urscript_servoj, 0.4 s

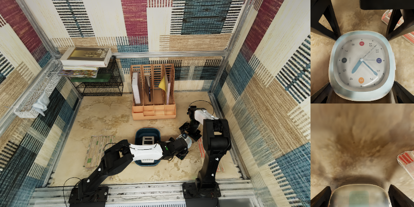R joints 0 110 71 -58 -7 44, 309 -287 22, -14 12 -98, -71 -70 1, 91. L joints -70 133 95 -12 -17 -18, 246 -221 24, 47 -46 -75, -71 -71 -1, 90. Camera -112 -59 915, 63 -1 -77, -3 -100 -1
servoj([-0.0054, 1.9246, 1.2439, -1.0169, -0.1197, 0.7750]) # right
rq_move(2) # right
servoj([-1.2283, 2.3221, 1.6527, -0.2166, -0.3039, -0.3109]) # left
rq_move(3) # left

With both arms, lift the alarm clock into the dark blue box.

servoj([0.0208, 1.8945, 1.2089, -1.0019, -0.1246, 0.7963]) # right
rq_move(0) # right
servoj([-1.2168, 2.3463, 1.7062, -0.2609, -0.2863, -0.3109]) # left
rq_move(0) # left
